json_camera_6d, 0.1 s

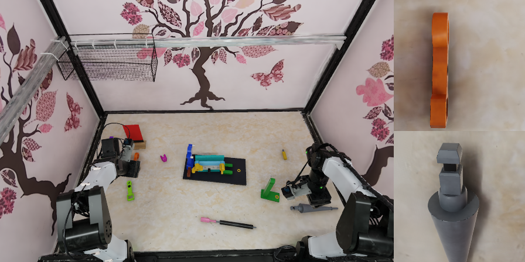R 440 261 840, 19 72 67, -2 -68 74, 58. L -283 159 942, 8 18 98, 99 10 -10, 60. Camera 894, 0 -64 -77
{"right": {"position": [0.440, 0.261, 0.840], "rotation": [-0.981, 0.156, 0.113, -0.023, -0.676, 0.737], "gripper": 0.058}, "left": {"position": [-0.283, 0.159, 0.942], "rotation": [0.119, -0.979, 0.166, 0.990, 0.103, -0.099], "gripper": 0.060}}

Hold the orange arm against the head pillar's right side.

{"right": {"position": [0.438, 0.263, 0.838], "rotation": [-0.983, 0.157, 0.099, -0.032, -0.666, 0.745], "gripper": 0.058}, "left": {"position": [-0.283, 0.158, 0.942], "rotation": [0.123, -0.979, 0.162, 0.989, 0.108, -0.098], "gripper": 0.060}}
